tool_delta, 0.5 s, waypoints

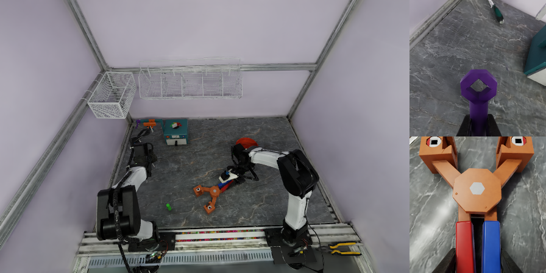R 112 845 354, -59 72 -37, -53 0 85, 40. L -315 776 489, -24 67 70, 87 -17 46, 15. Camera 873, 0 78 63, 100 0 0

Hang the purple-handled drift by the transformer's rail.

R497500501500498500460 L591484501471538536485
